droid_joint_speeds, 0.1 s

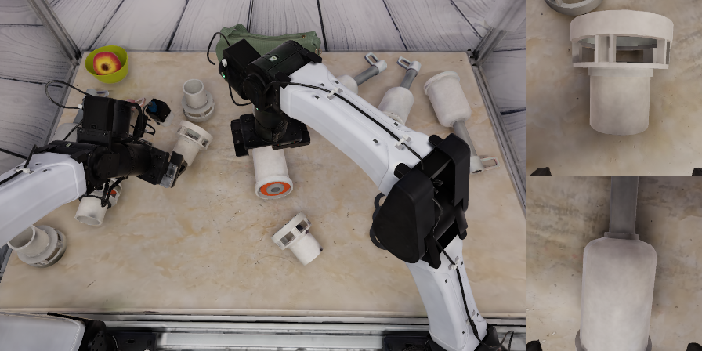R joints 42 132 128 -78 5 29, 372 2 125, 17 3 -99, 20 -98 1, 85. L joints -8 88 50 -19 11 13, 365 222 86, 51 -26 -82, -42 -91 2, 79. Camera 5 1 695, 47 2 -88, 1 -100 -1

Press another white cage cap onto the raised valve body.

[-0.01, -0.01, 0.00, 0.01, 0.00, 0.01, 0.00, 0.02, 0.00, 0.00, 0.01, 0.04, 0.03, 0.08]
